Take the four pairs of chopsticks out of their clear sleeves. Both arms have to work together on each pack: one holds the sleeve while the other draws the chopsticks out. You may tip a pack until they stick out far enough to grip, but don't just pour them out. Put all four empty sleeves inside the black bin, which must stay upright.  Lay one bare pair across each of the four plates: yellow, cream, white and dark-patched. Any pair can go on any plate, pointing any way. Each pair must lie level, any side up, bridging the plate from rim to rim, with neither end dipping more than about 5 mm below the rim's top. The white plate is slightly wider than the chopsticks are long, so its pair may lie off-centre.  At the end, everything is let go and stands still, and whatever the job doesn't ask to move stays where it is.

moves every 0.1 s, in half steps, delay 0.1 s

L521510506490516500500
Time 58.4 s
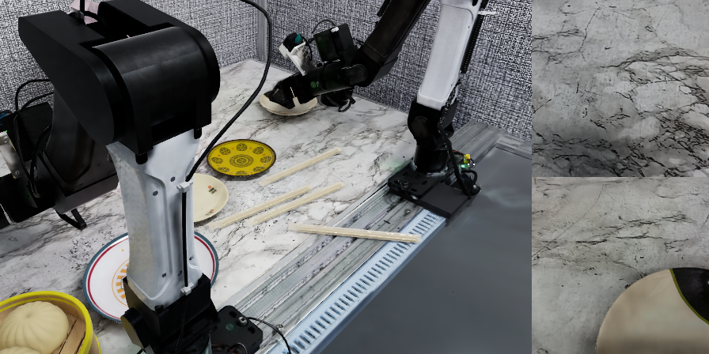C534 R510610503434545561566495575094 L403606394431549553563504578094

L541520508480532500500
L572526511470550503460
L593524512466564505460
L609520514465572506464
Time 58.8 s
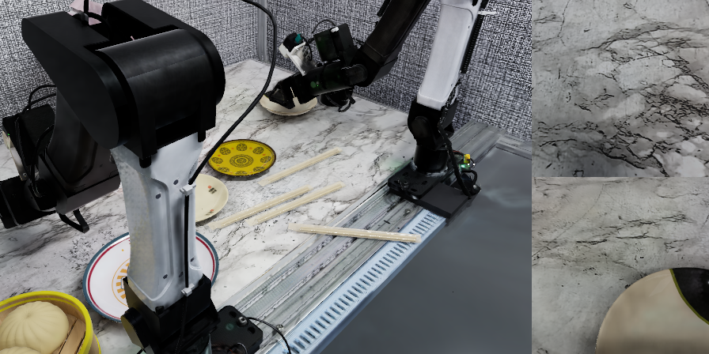C534 R510610503434545561566495575094 L408608394438554557572511568065

L615520514465576506483
L617522510466576505491
L618526506465576504500
L616526502466574505500
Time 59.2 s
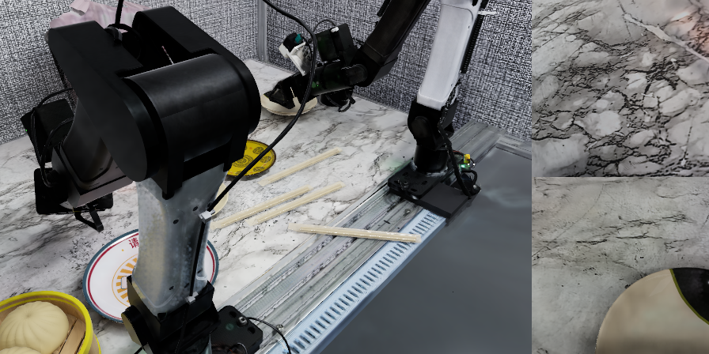C534 R510610503434545561566495575094 L423609396457562566590523536039

L614522501466574505500
L610514500468574506500
L606508502471574506500
L600498503474574508500
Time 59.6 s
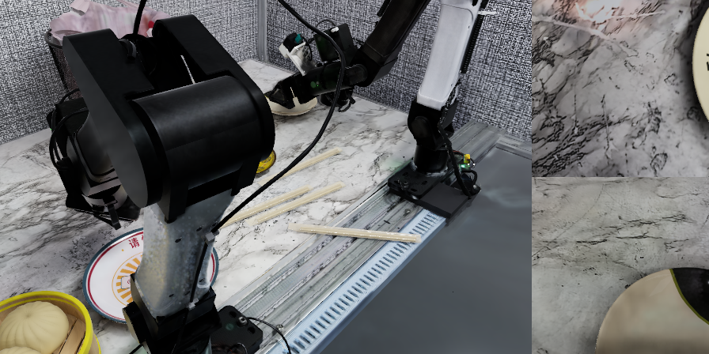C534 R510610503434545561566495575094 L440614395480573565596529498039

L600496500474572508500
L600496497475572506500
L598496496475572506500
L596498495474572505500
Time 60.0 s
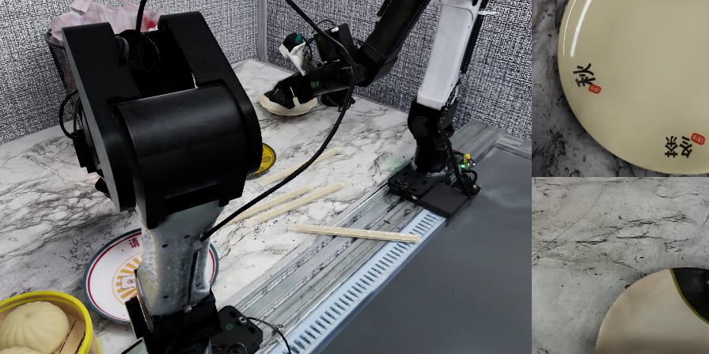C534 R510610503434545561566495575094 L454613395498581559586531460039

L597502490472570504500
L597504488470570503500
L595502484470570503500
L593502482470570503500
